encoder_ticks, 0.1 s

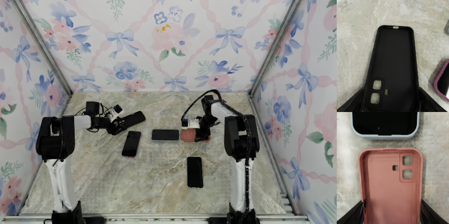R joints 8 130 98 -55 -19 -82, 430 -194 15, 0 34 -94, 100 -1 0, 74. L joints 2 128 79 -9 41 46, 498 212 14, 42 -64 -64, -83 -56 2, 75. Camera -114 -45 872, 63 0 -78, 0 -100 0
2134,3530,3162,1427,1829,1121,74,2071,3506,2949,1948,2511,2569,75

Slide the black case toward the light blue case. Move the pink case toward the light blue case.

2133,3532,3162,1420,1824,1121,67,2071,3506,2947,1947,2497,2569,65
